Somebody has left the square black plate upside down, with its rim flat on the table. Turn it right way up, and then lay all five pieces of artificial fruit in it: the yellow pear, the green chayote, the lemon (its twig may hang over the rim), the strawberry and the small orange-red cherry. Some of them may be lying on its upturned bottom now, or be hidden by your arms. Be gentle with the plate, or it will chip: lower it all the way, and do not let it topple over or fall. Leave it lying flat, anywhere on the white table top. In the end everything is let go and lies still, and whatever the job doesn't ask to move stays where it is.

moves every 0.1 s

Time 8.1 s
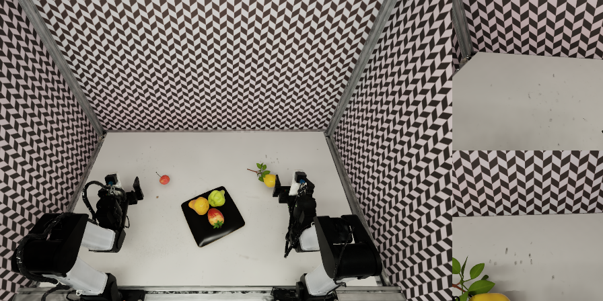C550 R560689376499508600600501501092 L403694372481514597598500519092

R487501493495496502500
R475502486489493504500
R463502479485490505500
R460508476481490504500
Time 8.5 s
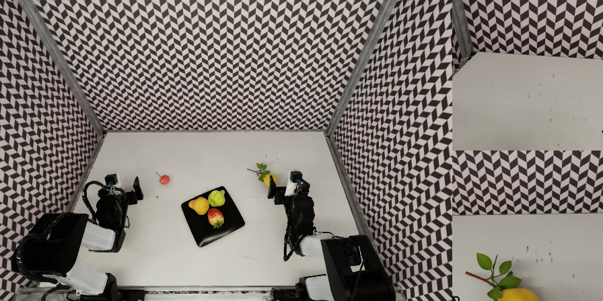C550 R553686373492510599600504507092 L403694372481514597598500519092

R471520481479493503500
R473525482476494501500
R472522481476494500500
R474514482480495500500
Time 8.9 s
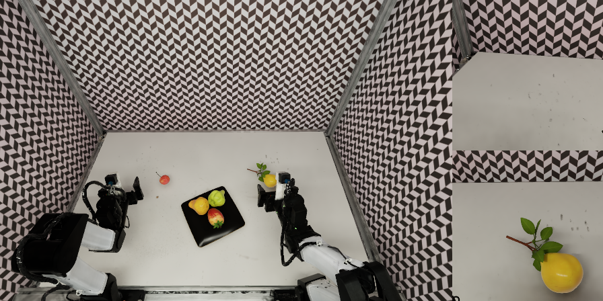C550 R540689366479530593598509519092 L403694372481514597598500519092

R473510480481495499500
R473512478480496498500
R474511480482496498500
R474508479482496497500
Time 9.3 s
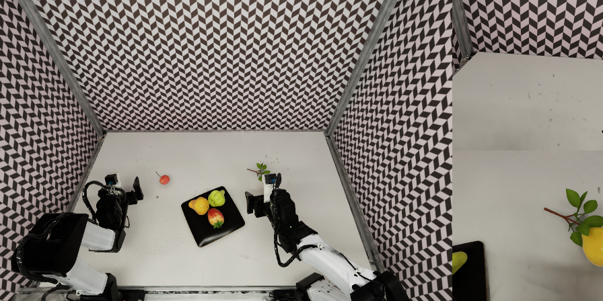C550 R529691360471545585596512526092 L403694372481514597598500519092

R474508478482496495500
R474505479484496495500
R473506479483497494500
R474509478482497492500
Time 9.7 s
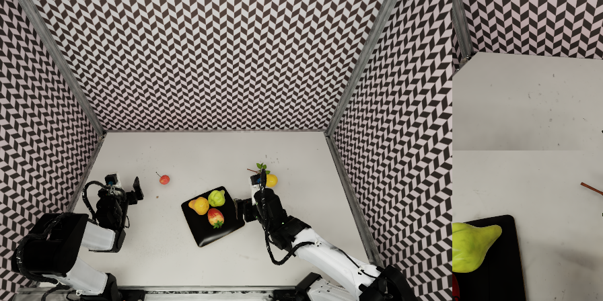C550 R518691353466558574594513533092 L403694372481514597598500519092

R475509478484497492500
R475507478485497491500
R474507477485497489500
R474505479486497489500
